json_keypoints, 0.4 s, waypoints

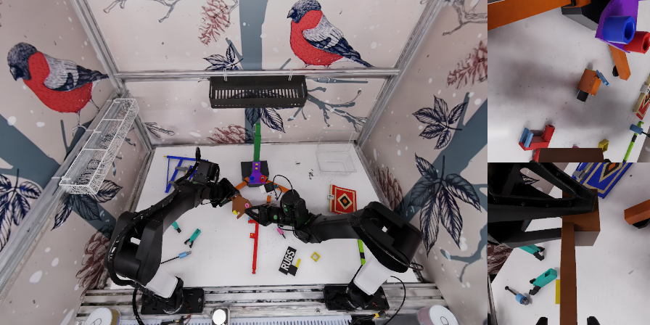R 271 42 126, 35 88 -32, 55 -47 -70, 22. L 340 101 131, 33 -60 -73, 28 -68 68, 34. Camera -126 65 876, 65 -1 -76, -2 -100 -1
{"right": {"points": [228.9, -64.2, 164.2, 259.6, 51.3, 140.6, 282.3, 31.8, 111.7]}, "left": {"points": [300.4, 173.5, 219.0, 347.0, 83.1, 149.8, 332.0, 119.6, 113.0]}}

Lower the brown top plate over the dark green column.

{"right": {"points": [238.0, -42.9, 156.0, 270.1, 72.2, 132.9, 292.3, 53.2, 104.7]}, "left": {"points": [300.2, 173.7, 219.7, 342.6, 95.0, 139.1, 337.1, 108.5, 125.4]}}
